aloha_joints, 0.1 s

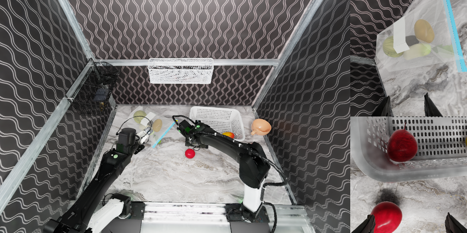R joints 45 111 91 -62 26 51, 335 -76 125, 40 -21 -89, -18 -97 15, 80. L joints -15 55 45 -27 -12 42, 311 255 219, 81 0 -59, -46 -63 -63, 40. Camera -97 38 884, 64 2 -77, 2 -100 -1
[-0.263, 0.964, 0.794, -0.470, -0.206, 0.725, 0.42, 0.785, 1.933, 1.594, -1.081, 0.455, 0.894, 0.86]

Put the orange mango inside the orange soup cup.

[-0.263, 0.964, 0.794, -0.470, -0.206, 0.725, 0.43, 0.600, 1.924, 1.714, -1.254, 0.316, 0.288, 0.86]
